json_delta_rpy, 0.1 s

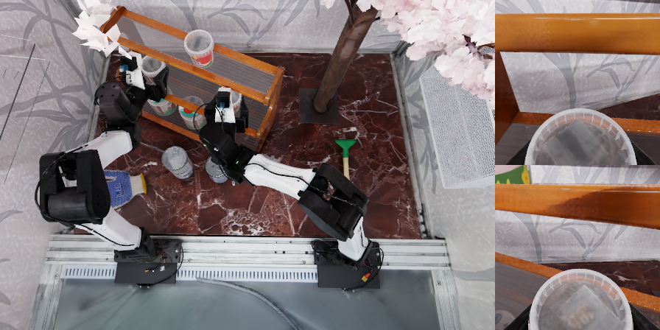R 415 55 203, 99 -6 -11, -6 -100 1, 70. L 519 282 203, 94 -32 -7, -32 -95 0, 70. Camera 20 -3 855, 29 1 -96, 1 -100 0

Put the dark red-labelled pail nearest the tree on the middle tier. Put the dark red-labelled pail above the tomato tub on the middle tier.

{"right": {"grip": 0.31}, "left": {"position": {"x": -0.3, "y": 0.0, "z": -1.7}, "grip": 0.31}}
